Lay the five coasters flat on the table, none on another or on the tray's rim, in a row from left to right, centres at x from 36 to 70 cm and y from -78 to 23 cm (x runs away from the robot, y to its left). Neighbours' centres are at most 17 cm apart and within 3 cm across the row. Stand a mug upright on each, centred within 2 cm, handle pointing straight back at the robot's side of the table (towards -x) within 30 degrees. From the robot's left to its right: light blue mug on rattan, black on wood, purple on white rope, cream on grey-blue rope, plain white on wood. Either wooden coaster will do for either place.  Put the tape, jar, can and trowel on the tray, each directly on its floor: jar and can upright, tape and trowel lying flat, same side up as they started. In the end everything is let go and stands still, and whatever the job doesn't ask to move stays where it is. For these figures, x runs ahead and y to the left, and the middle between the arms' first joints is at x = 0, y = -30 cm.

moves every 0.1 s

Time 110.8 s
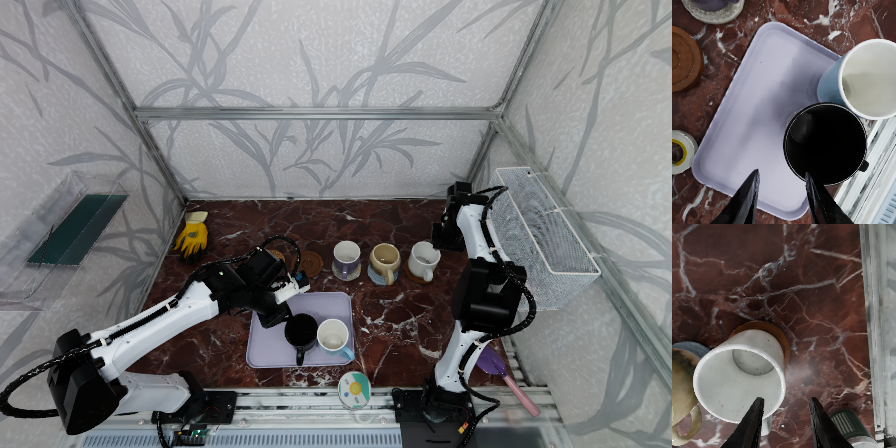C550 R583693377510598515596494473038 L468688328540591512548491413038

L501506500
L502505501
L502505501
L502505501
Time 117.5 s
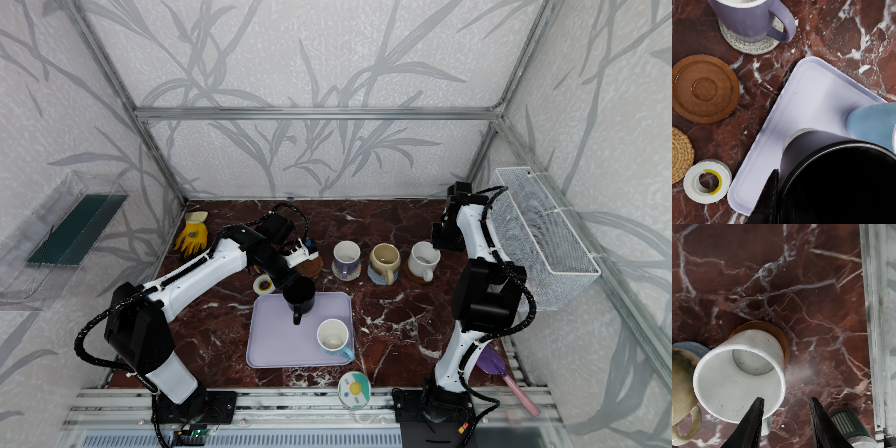C550 R583693377510598515596494473038 L472687353540591508551485415008

L497498523496501501493
L497499524496501501493
L497499531496501501493
L496500526497501501493
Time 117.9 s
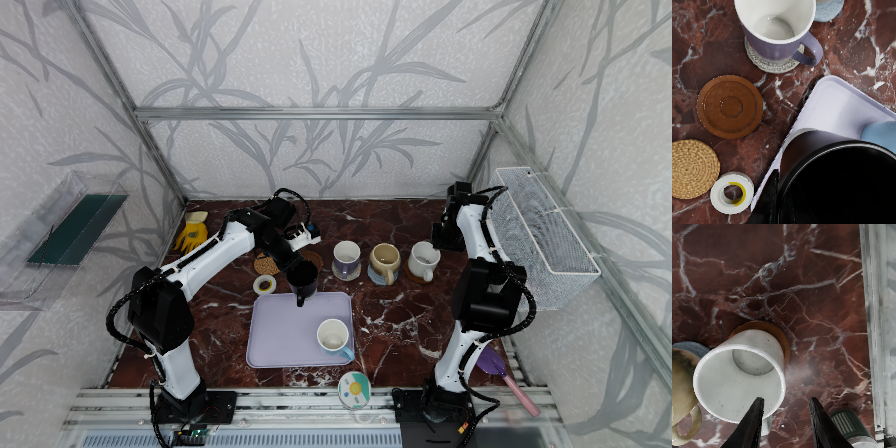C550 R583693377510598515596494473038 L474686365541591509551485415008

L494502526497501501493
L493504525496501501493
L494506532497500501493
L494507525497500501493
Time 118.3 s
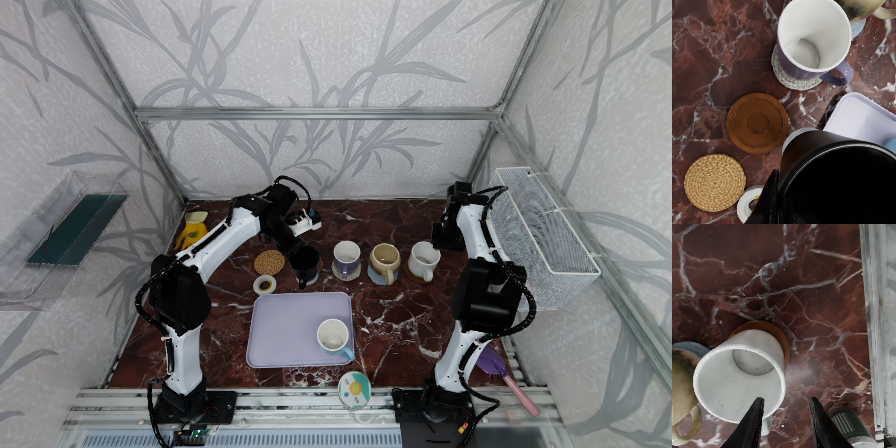C550 R583693377510598515596494473038 L474686377541591511552487415008

L492510523497500501493
L492512524497500501493
L493513528
L493513526498499500493
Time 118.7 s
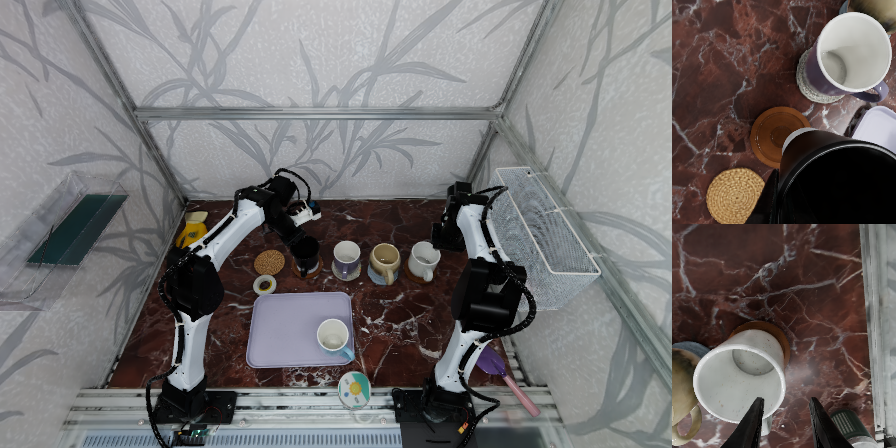C550 R583693377510598515596494473038 L473689388541590513552489416008

L493517516497499500493
L494518506496500501493
L496516504
L498515505498500500493
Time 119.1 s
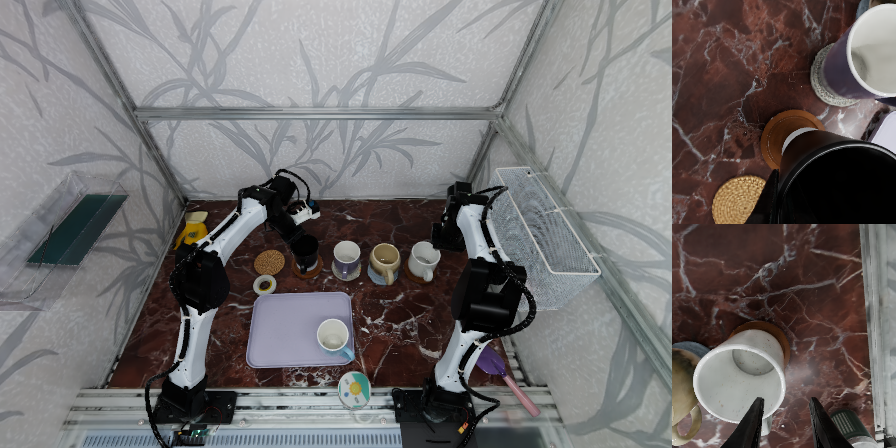C550 R583693377510598515596494473038 L472694392540591512553488416008

L497512506
L496510506
L496511505499500500493
L496513505
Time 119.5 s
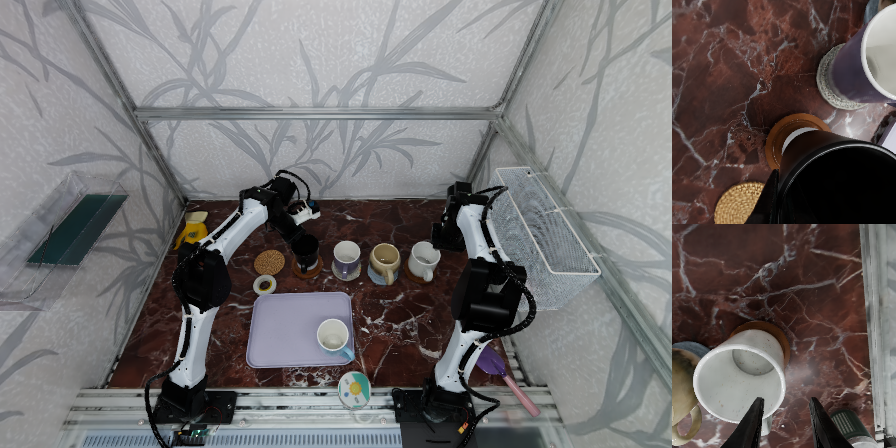C550 R583693377510598515596494473038 L472696394540591513553489416008

L496513504499500500493
L496511503
L496508501
L496508499
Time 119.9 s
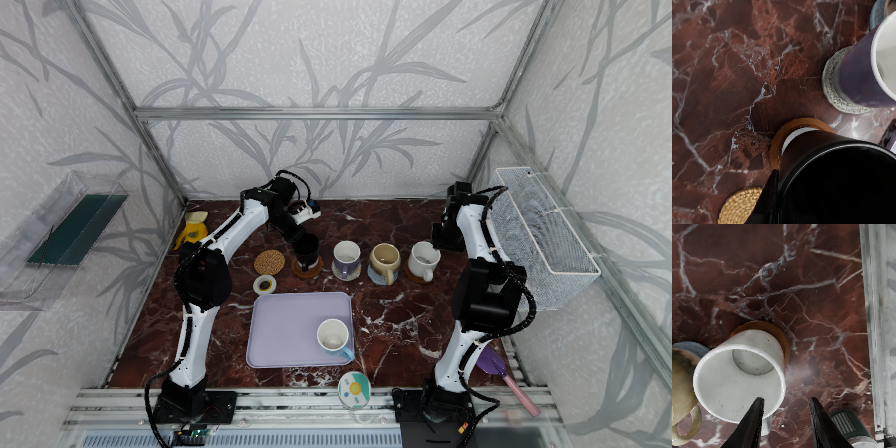C550 R583693377510598515596494473038 L472697396541590515553490416008

L496509497497500501493
L495509496497500501493
L496509496497500501493
L497507496497500501493
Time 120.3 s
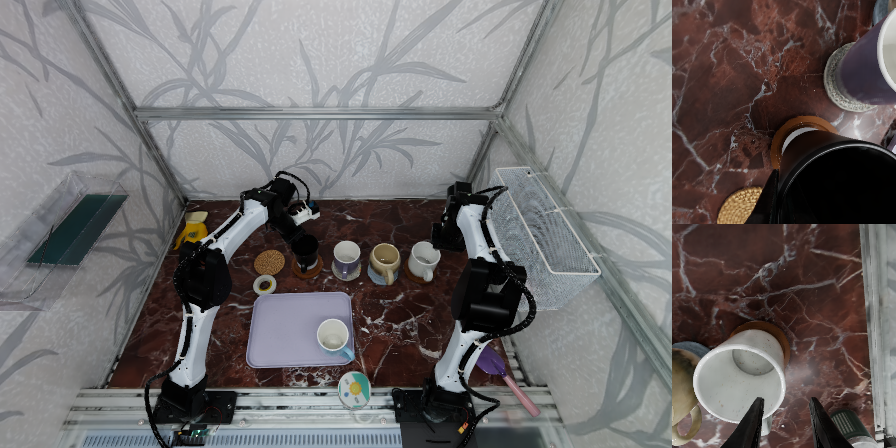C550 R583693377510598515596494473038 L471698396540590514553489416008

L498504497
L500502497
L500500497
L500500497
L500500498
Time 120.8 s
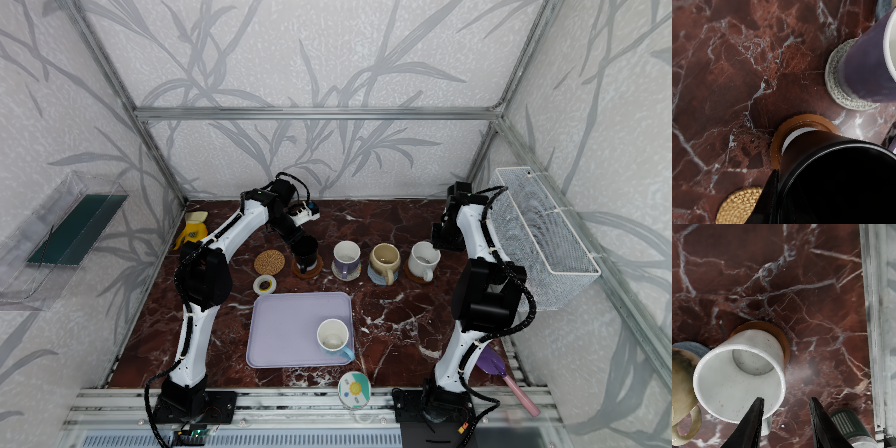C550 R583693377510598515596494473038 L471699396540591513553489416008

hold
hold
hold
L502499503502500499493
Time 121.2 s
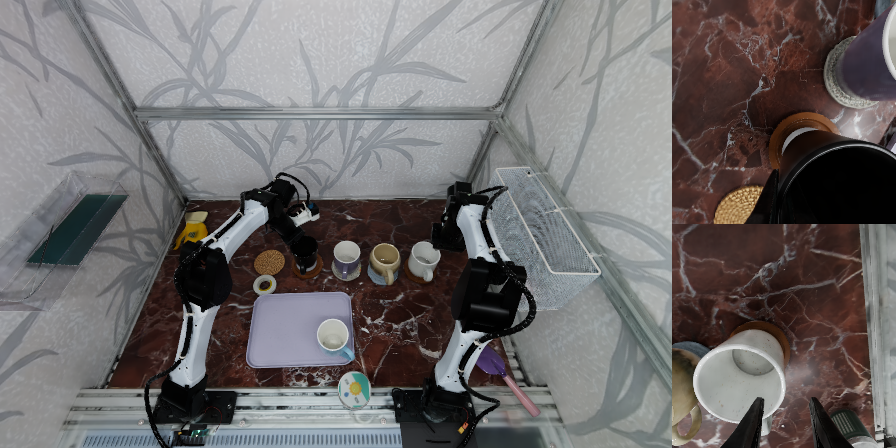C550 R583693377510598515596494473038 L471699395540591512553488416008

L502499505503500499493
L502502505503500499493
L502503504503500499493
L501504501502500499493
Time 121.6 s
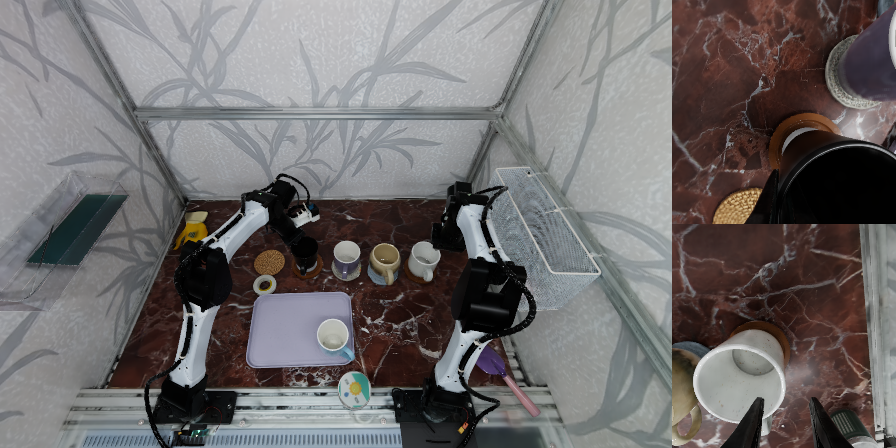C550 R583693377510598515596494473038 L471701395540591512553488416008

L501503499501500499493
L500504497500500500493
L500504497500500501531
L500504497500500501531
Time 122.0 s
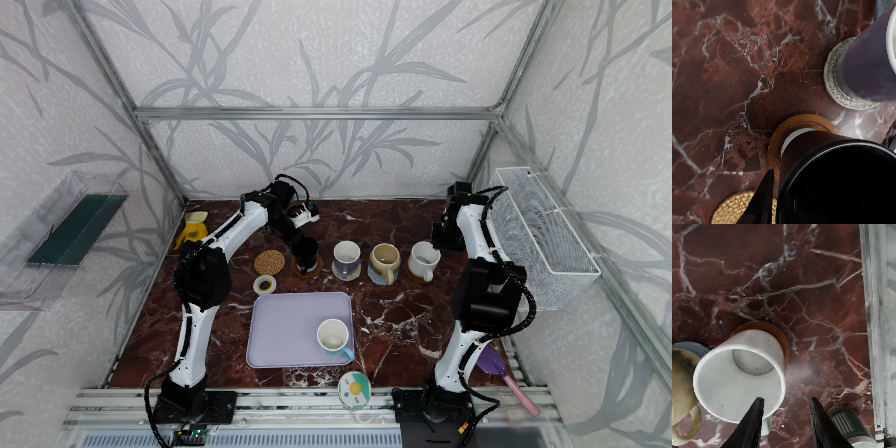C550 R583693377510598515596494473038 L471701395542590512553487416026

L499504498500499502523
L499502499
hold
hold
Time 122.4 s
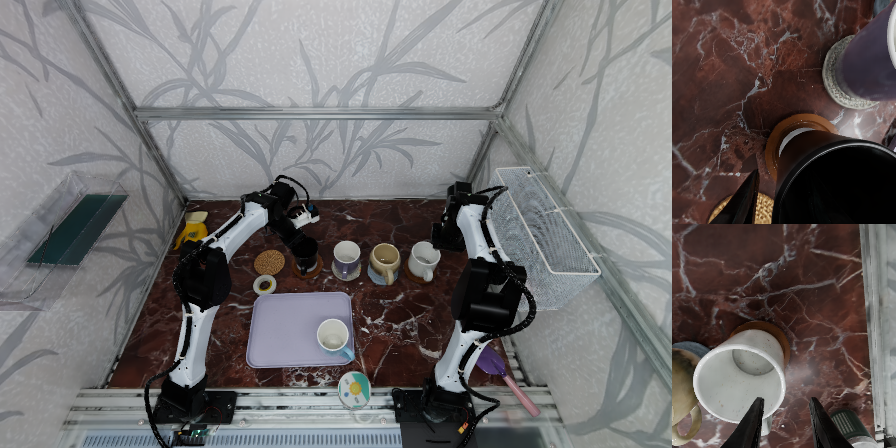C550 R583693377510598515596494473038 L471702395542590511553486416038

L497500501
L496499501
L497497502
L498497501
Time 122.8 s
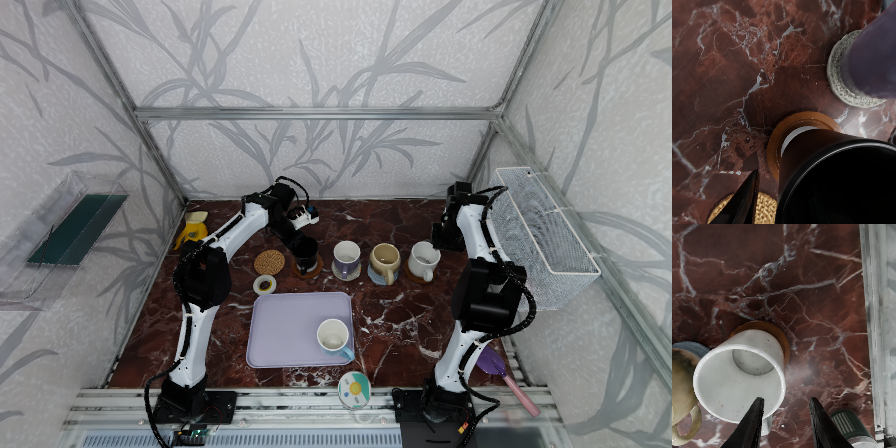C550 R583693377510598515596494473038 L470703395540591512554487417038

L499495501
L500495501
L500495500
L500495500
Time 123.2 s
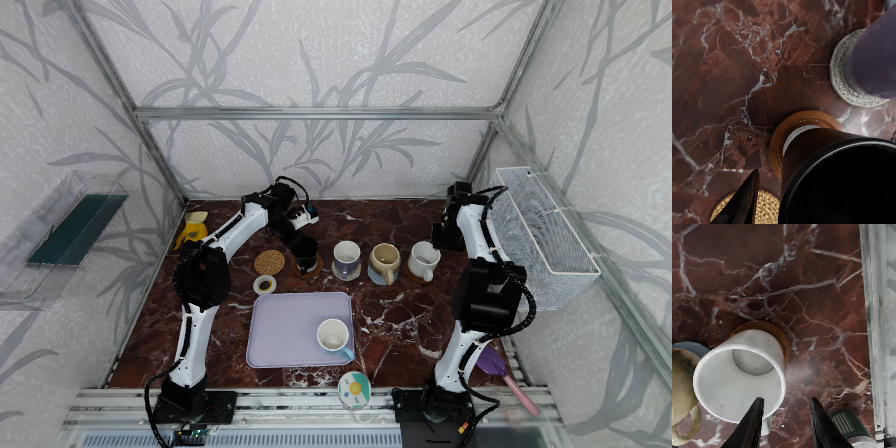C550 R583693377510598515596494473038 L470702395539591513554488417038

L501496500
hold
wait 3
L496494491497501500500
L491487483493501500500
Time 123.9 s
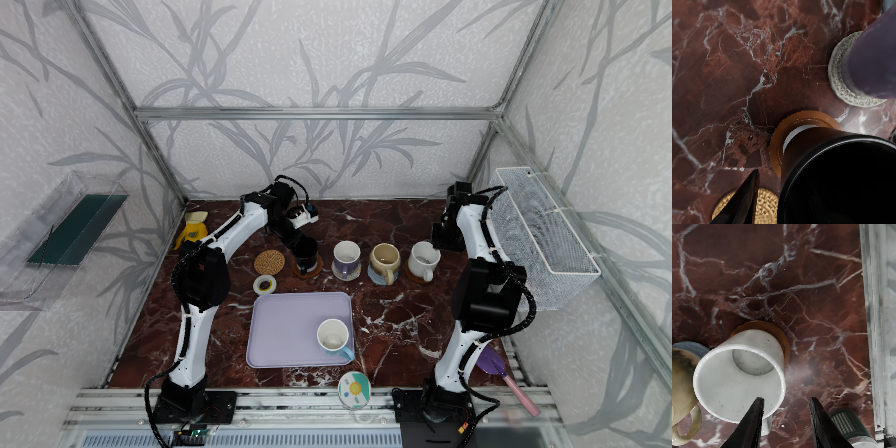C550 R583693377510598515596494473038 L470701394539591512554488417038

L482474481493501502500
L476461482495500504500
L476460487495494505500
L477466489493488507500
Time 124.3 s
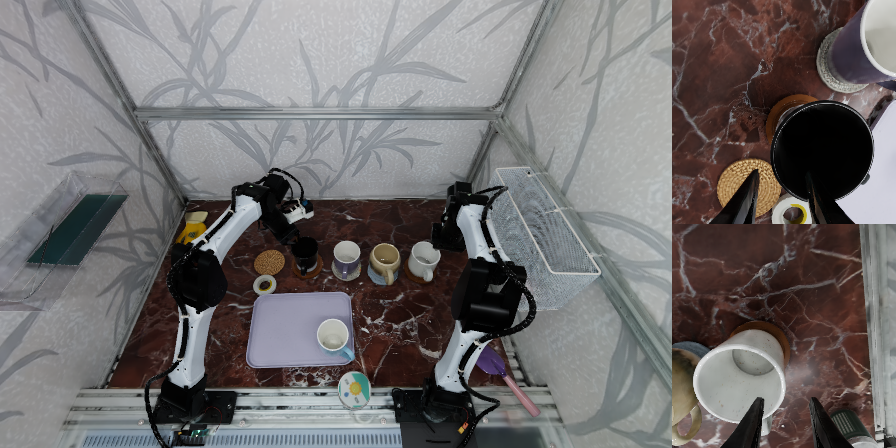C550 R583693377510598515596494473038 L466691391537592510556487418038

L478479486491483508540
L478490482488479509540
L476504480487477509536
L475504482490476508516
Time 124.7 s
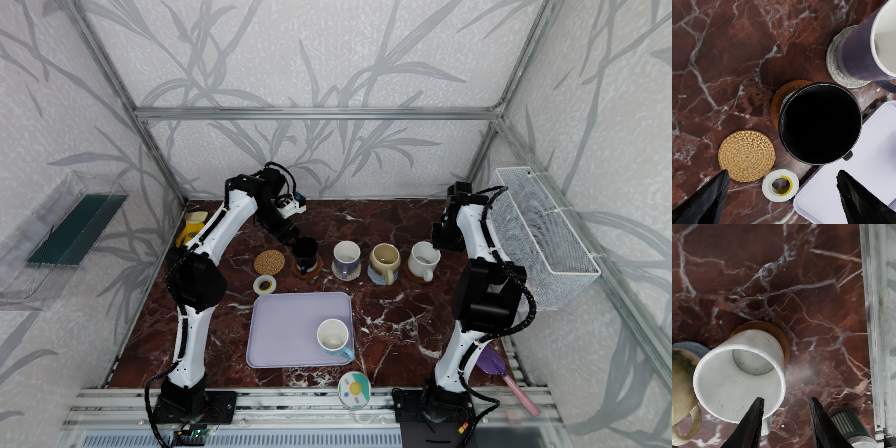C550 R583693377510598515596494473038 L461686388528595510571486431089

L476506485493475507509
L475508487495475507500
L476514488495474507500
L476521488495473507500
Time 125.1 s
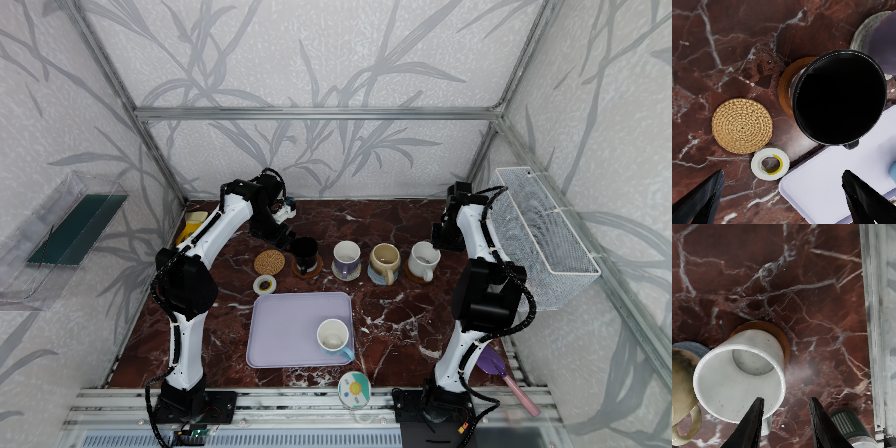C550 R583693377510598515596494473038 L454688382520598508585487449093

L475528485494473507500
L475532484495472507500
L476534483496473507500
L479532484497475507500
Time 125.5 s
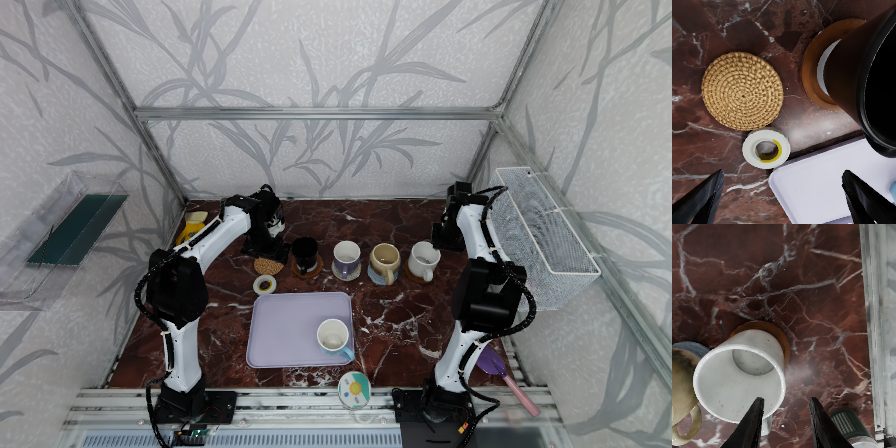C550 R583693377510598515596494473038 L448698374511599504596491472093

L482527489499479506500
L485522490499483505500
L487518491499486504500
L488515490498488503500
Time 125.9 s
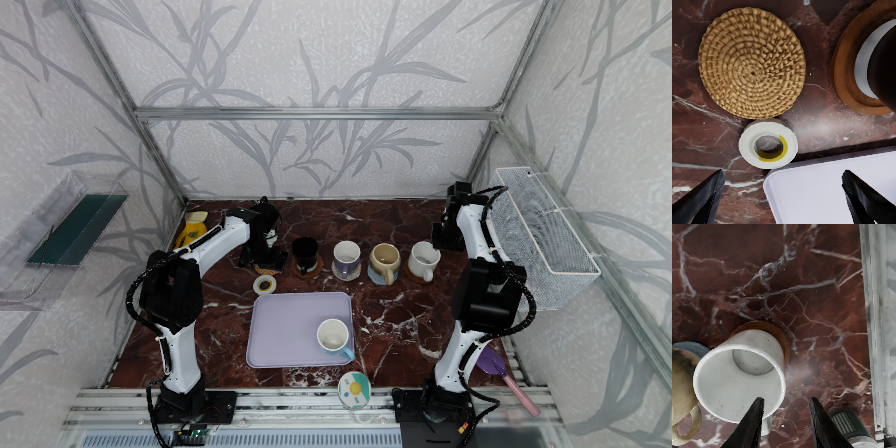C550 R583693377510598515596494473038 L445705369507600503599494487093

L489513491498490503500
L489511491498492503500
L490510492498493503500
L490509493498494503500
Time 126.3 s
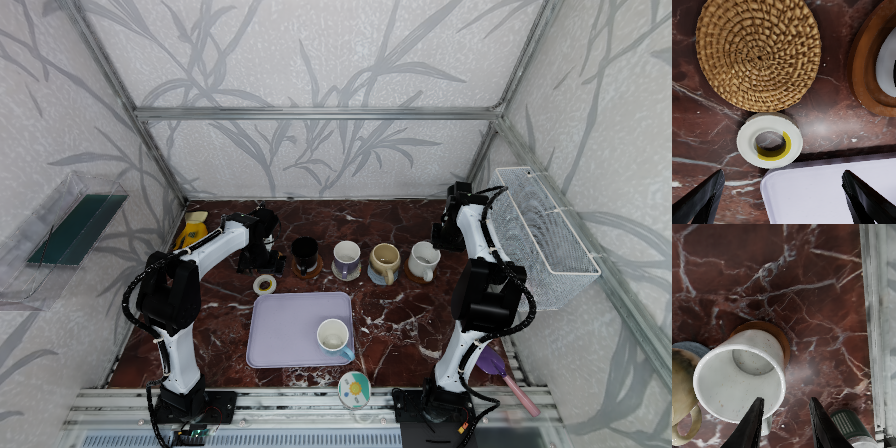C550 R583693377510598515596494473038 L444708367506600502600494494093

L490509493498495503500
L490510492498495503500
L489509492497495504500
L490507494498496503500
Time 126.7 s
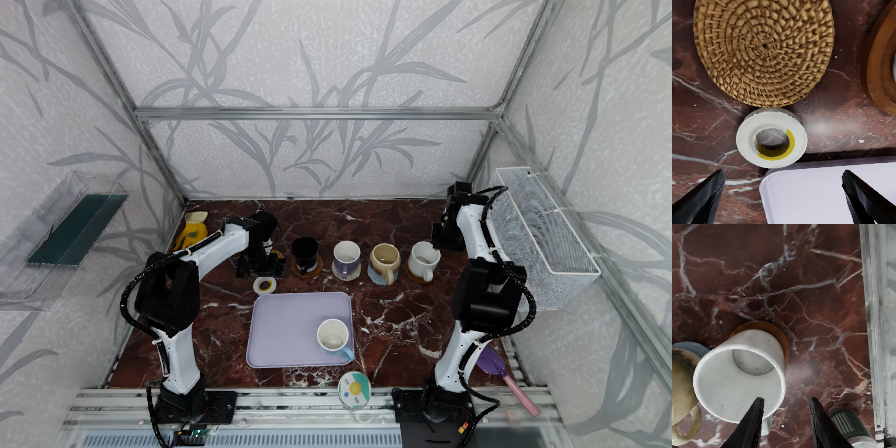C550 R583693377510598515596494473038 L443709365505600502600495497093

L491505496498497503500
L492505496498498503500
L492504497498498503500
L492504497498498503500
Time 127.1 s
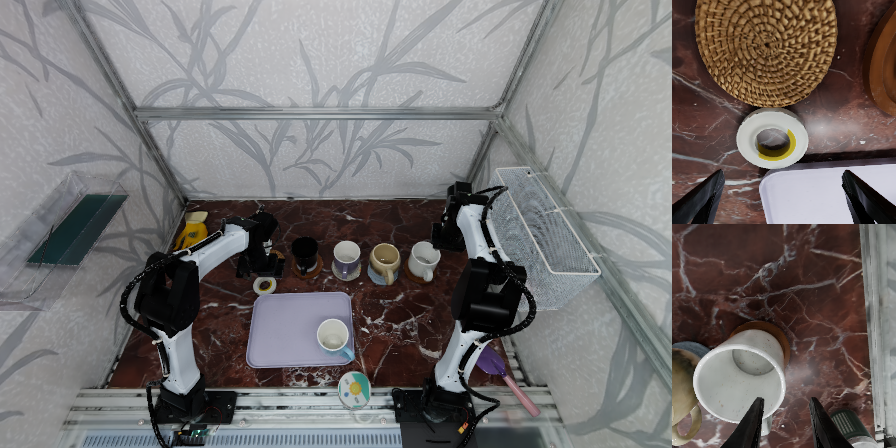C550 R583693377510598515596494473038 L443710365505600502600495498093

L492504497498498503500
L493504497498498502500
L495504496
L497503496
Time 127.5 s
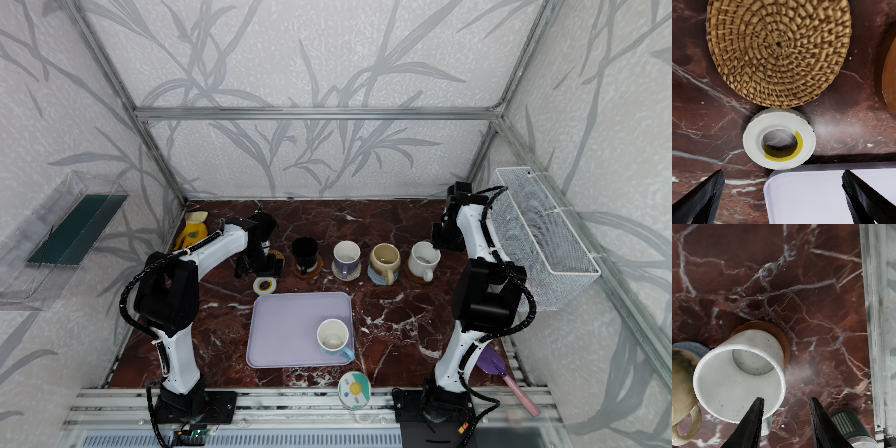C550 R583693377510598515596494473038 L441710365503600501600497500093

L499502497
L499501498
L500501498
L500501498
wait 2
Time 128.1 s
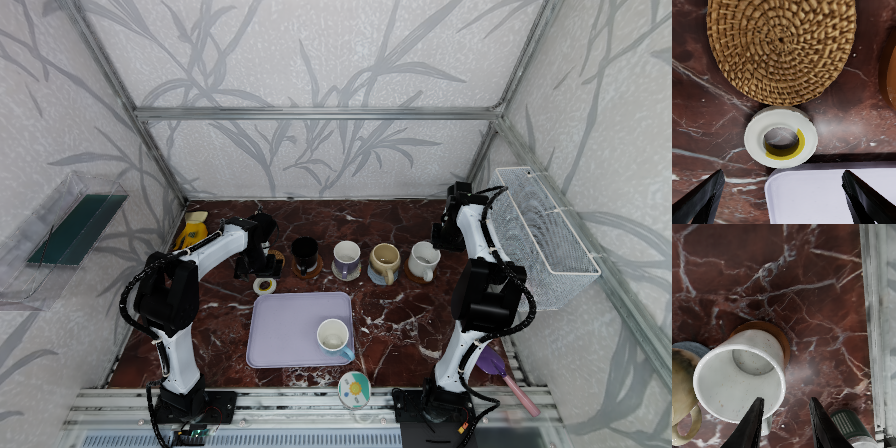C550 R583693377510598515596494473038 L441710364503600500600497500093

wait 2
L500509504502501500500
L500515507503501500500
L500516509504501499500
L500516509503500499500
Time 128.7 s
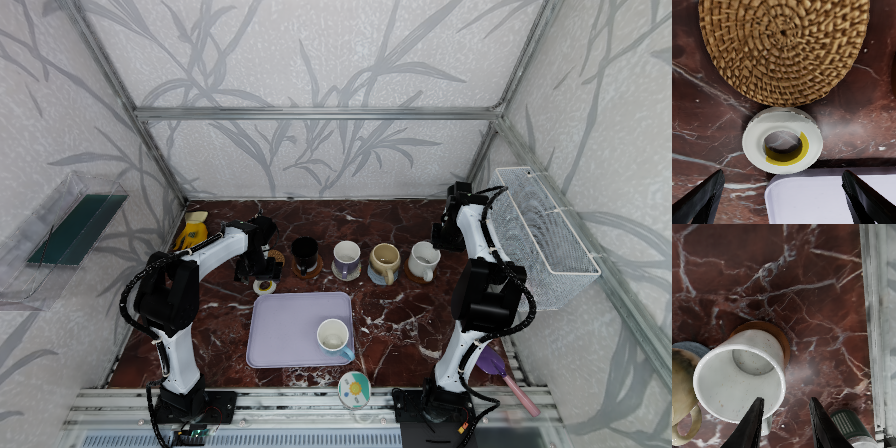C550 R583693377510598515596494473038 L440713364503600501600497500093

L500516508
L501517505
L501518503500501500500
L501517503
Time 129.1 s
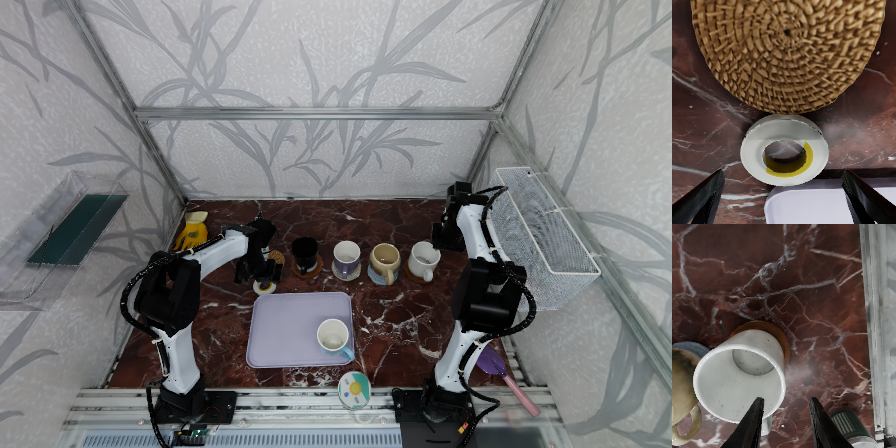C550 R583693377510598515596494473038 L440716364503600501600497501093

L501516503
L501516503500501500500
L501514503
L501512504
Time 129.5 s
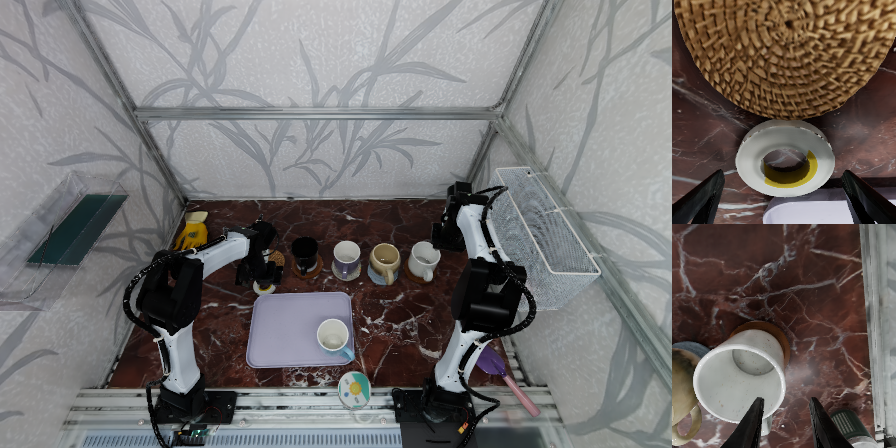C550 R583693377510598515596494473038 L440719363502600501600498501093

L501509504
L501508504
L501507504
L501507504
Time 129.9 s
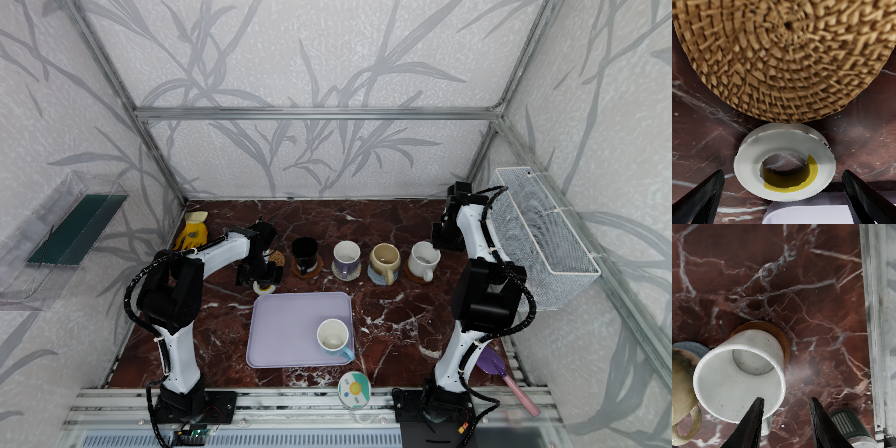C550 R583693377510598515596494473038 L440720364503600501600497501093

L501506503
L500504502
hold
hold
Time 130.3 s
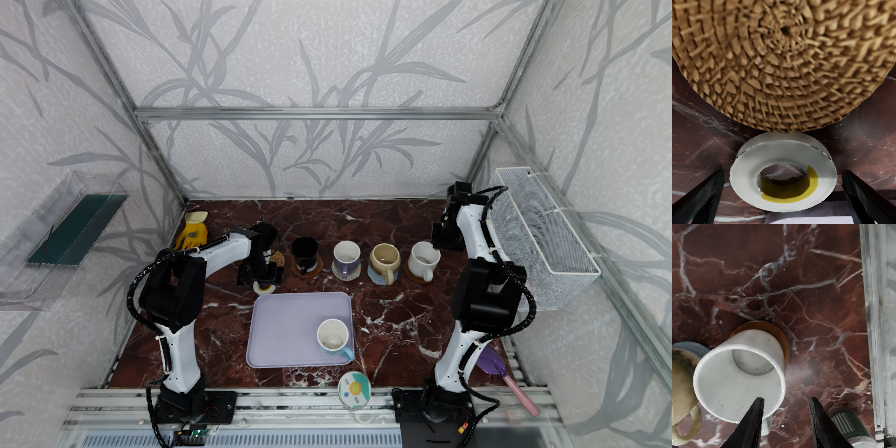C550 R583693377510598515596494473038 L440721364503600501600497500093

hold
hold
L500502499
L500503499
L500503500499500500495
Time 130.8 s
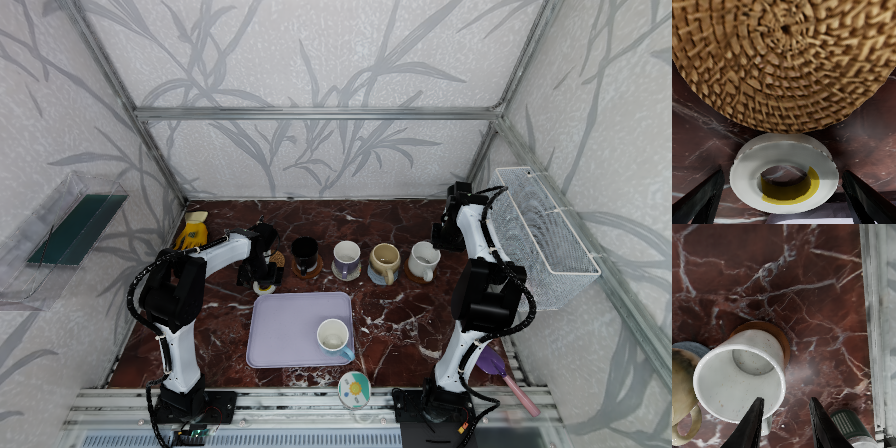C550 R583693377510598515596494473038 L440721364503600501600497500092

L500502500499500500495
L500501500499500500492
L501500501500500500492
L500500501500500500492
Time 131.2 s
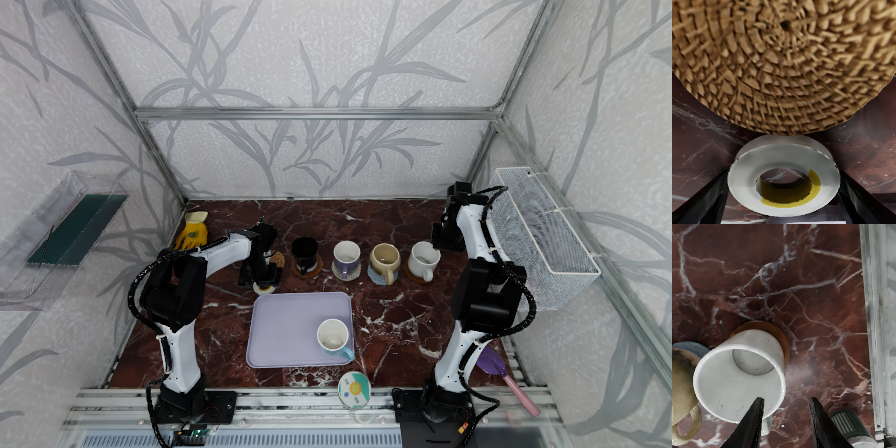C550 R583693377510598515596494473038 L440722364503600501600497500081

L500500501500500501492
L500500501500500501492
L500500501500500501492
L500500501500500501492
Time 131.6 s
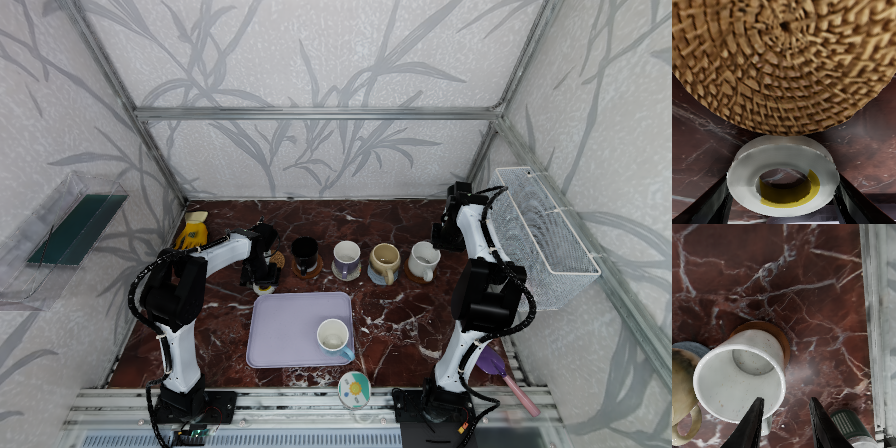C550 R583693377510598515596494473038 L440722364503600500600497500074

L500500500500500501495
L500500500500500500495
L498493496498500501506
L496487491495500502500
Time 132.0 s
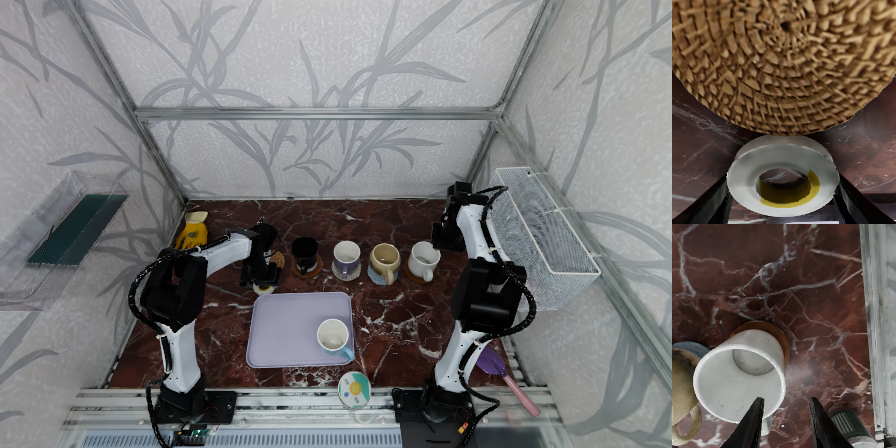C550 R583693377510598515596494473038 L440722364502600500600498500074

L495477493495500502500
L497468497497500501500
L500469504500500499500
L501472509503500498500
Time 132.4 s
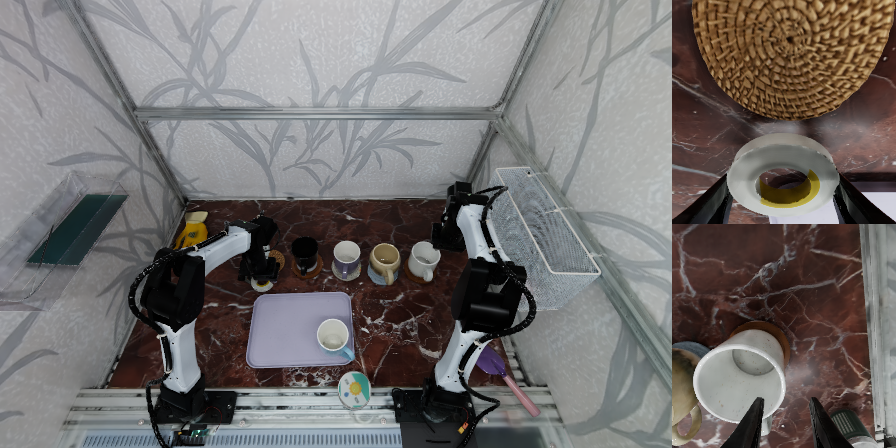C550 R583693377510598515596494473038 L439715366500600498600500500074

L500481506503500498500
L500486502
L499490499
L500490499
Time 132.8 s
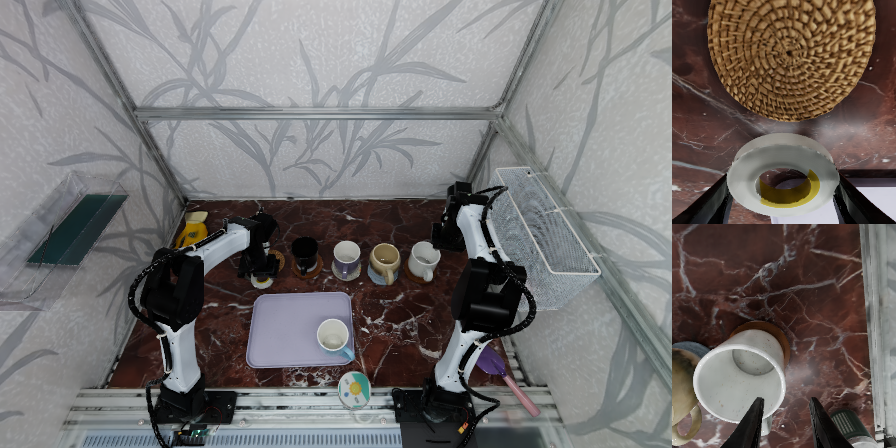C550 R583693377510598515596494473038 L439714367500600499600500500074

L500490499
L500490499
L501490500
L501490500502500498500
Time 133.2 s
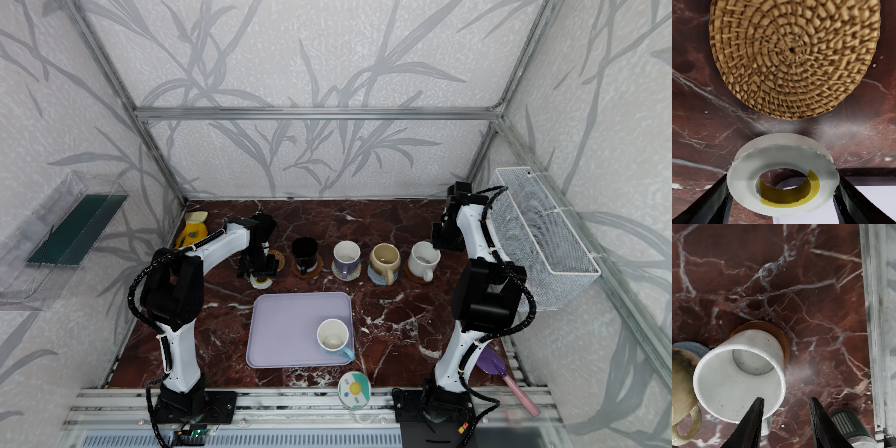C550 R583693377510598515596494473038 L439713366500600499600500500074

L502491501502500498500
L502492501
L502496501
hold
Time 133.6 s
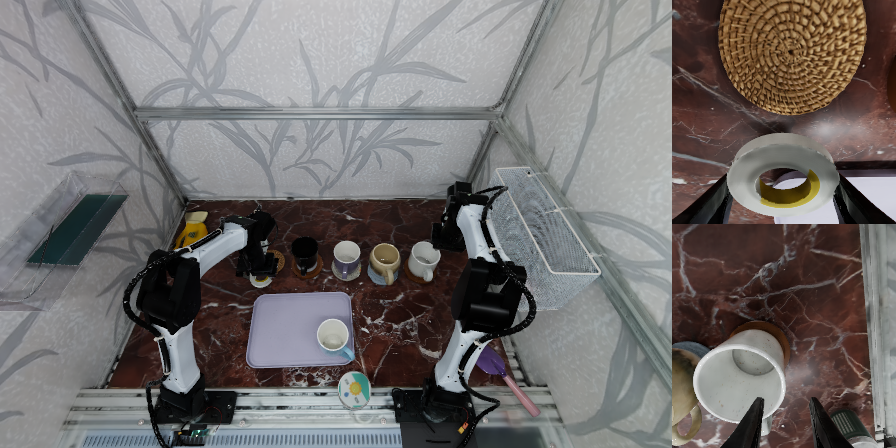C550 R583693377510598515596494473038 L439711366501600501600499500074

hold
L505498496501503500500
L510496492502505501500
L520491483504510501500
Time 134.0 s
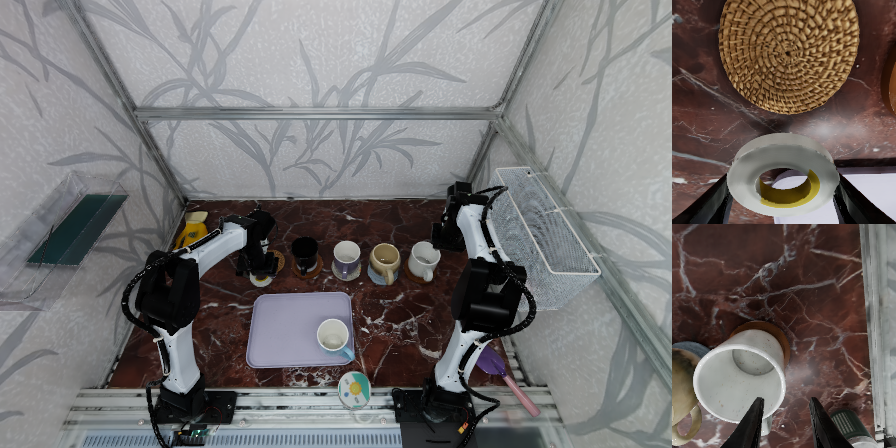C550 R583693377510598515596494473038 L440709366502600502600498498074

L528489474505513501500
L526494477504512501500
L526496478503512501500
L526499479503512502500
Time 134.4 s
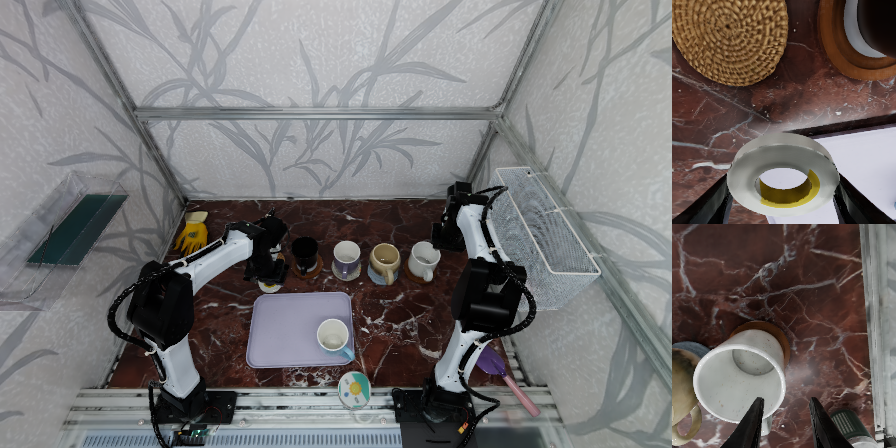C550 R583693377510598515596494473038 L449705358504600505599497485074

L527499475503512502500
L534500474503514501500
L537501476503514500500
L538505479502514500500
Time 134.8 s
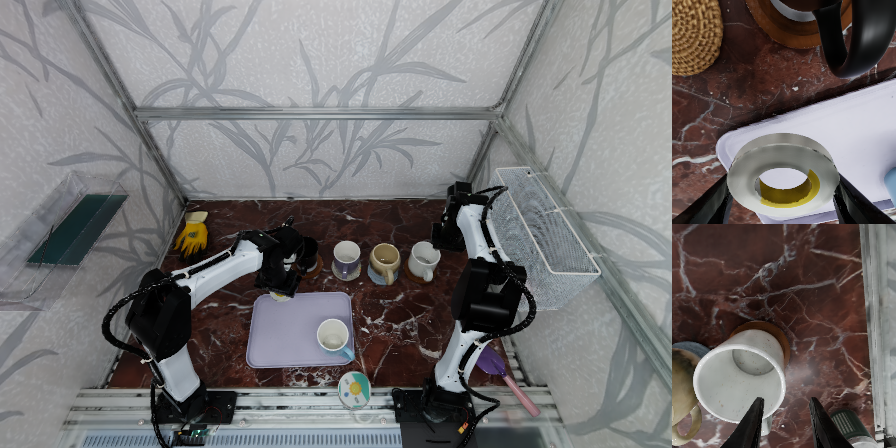C550 R583693377510598515596494473038 L460703350505600507595497470074

L527507485502510500500
L526515486500510500500
L525522486498510500500
L527527485497511500500
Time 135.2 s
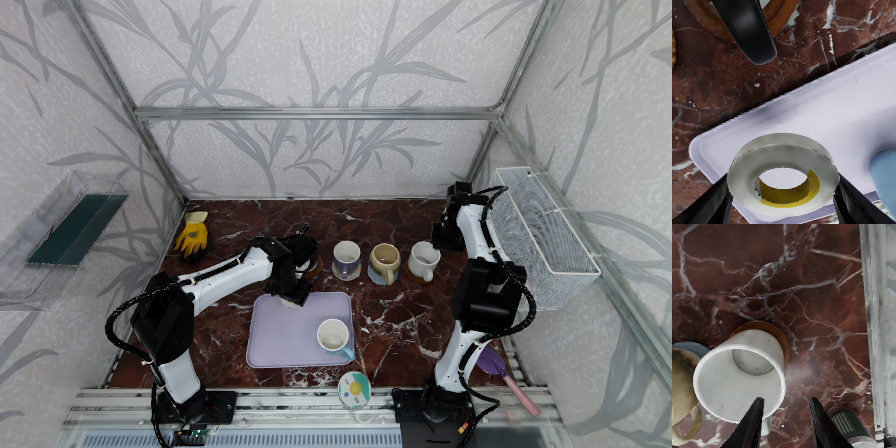C550 R583693377510598515596494473038 L469703346507599508591496459074

L525530484495510501500
L515535488495507503500
L506534492495505504500
L502533494496503504500
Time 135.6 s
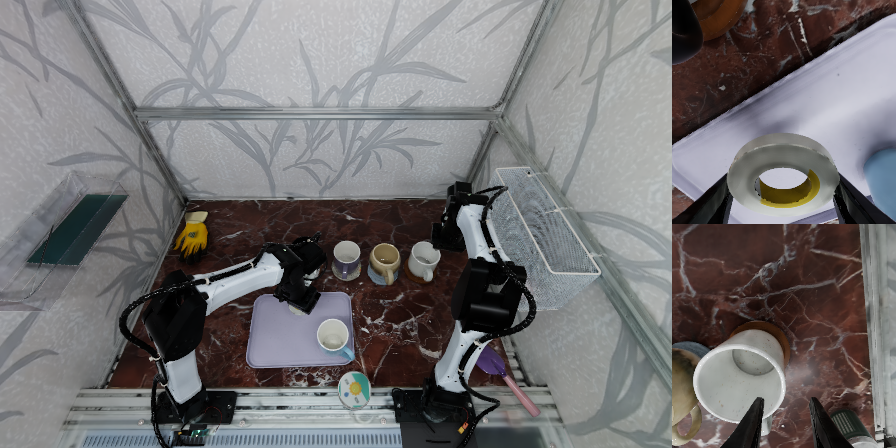C550 R583693377510598515596494473038 L473708343507600504589496454074

L501531494496503504500
L501529494497503504500
L501527494497503504500
L501527493497503504500
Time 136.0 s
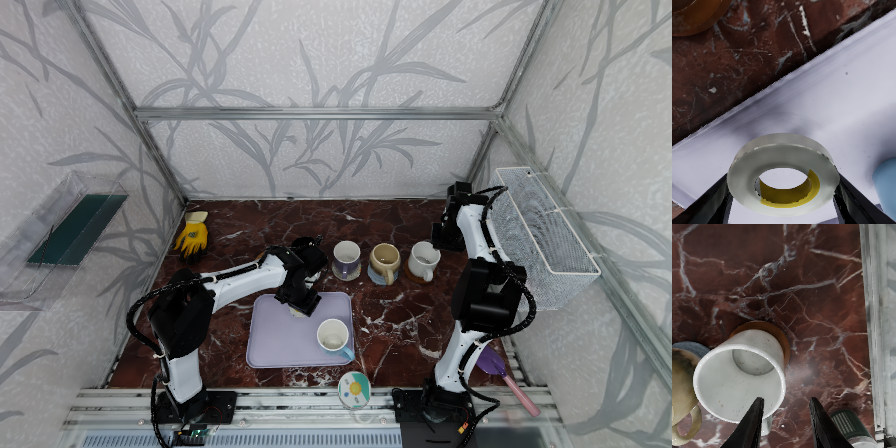C550 R583693377510598515596494473038 L473712343506600503588496453074

L500527493497503504500
L499527493497503504500
L499524494497502503500
L500520494497502503500
